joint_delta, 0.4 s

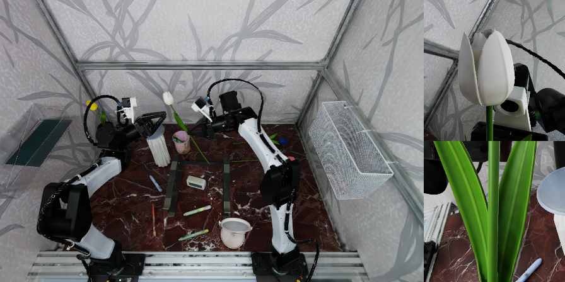R joints 23 120 123 -51 -67 -22, 389 27 323, -12 95 -28, 92 0 -39, 1. L joints -5 93 61 64 55 -59, 404 123 393, 41 -87 29, -83 -22 52, 45. Camera -119 -54 885, 64 0 -77, 0 -100 0

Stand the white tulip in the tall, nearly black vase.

R500500500500500500499 L430545573435417550493
